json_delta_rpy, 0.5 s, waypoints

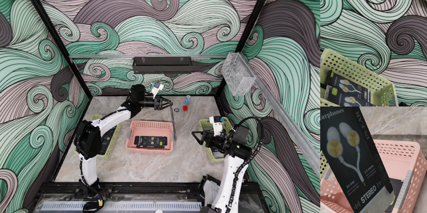R 212 -255 270, 65 64 -41, 33 -72 -60, 78. L 382 -115 312, 3 -100 -9, -79 -8 60, 58. Camera -133 -66 883, 65 1 -76, 0 -100 -1

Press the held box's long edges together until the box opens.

{"right": {"position": {"x": -21.3, "y": 34.8, "z": 38.2}, "rotation": {"roll": 10.0, "pitch": -8.2, "yaw": 6.6}}, "left": {"position": {"x": -13.5, "y": -8.2, "z": 28.4}, "rotation": {"roll": -13.6, "pitch": 11.4, "yaw": -6.3}, "grip": 0.54}}
